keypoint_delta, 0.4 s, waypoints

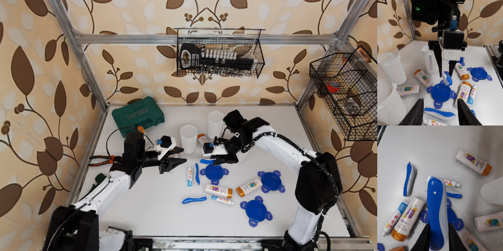R 97 746 415, -58 81 -10, -23 -4 97, 24. L -32 674 398, 95 22 24, 24 1 -97, 42. Camera 887, -1 78 63, 100 1 0

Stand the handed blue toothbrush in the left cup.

R493487509478483502484486489 L516489501497509501500507493
